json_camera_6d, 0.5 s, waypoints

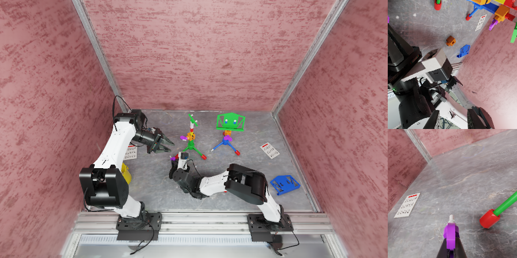R -111 181 849, -47 -48 74, 83 4 56, 6. L -107 82 703, 81 38 45, 52 -83 -23, 30. Camera 863, 3 -63 -78
{"right": {"position": [-0.111, 0.181, 0.849], "rotation": [0.300, -0.876, -0.378, 0.829, 0.043, 0.558], "gripper": 0.006}, "left": {"position": [-0.107, 0.082, 0.703], "rotation": [-0.288, -0.416, 0.863, 0.516, -0.826, -0.226], "gripper": 0.030}}

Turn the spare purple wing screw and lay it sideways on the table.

{"right": {"position": [-0.162, 0.192, 0.881], "rotation": [-0.098, -0.878, -0.468, 0.883, -0.294, 0.367], "gripper": 0.000}, "left": {"position": [-0.108, 0.079, 0.694], "rotation": [-0.292, -0.424, 0.857, 0.506, -0.829, -0.237], "gripper": 0.031}}
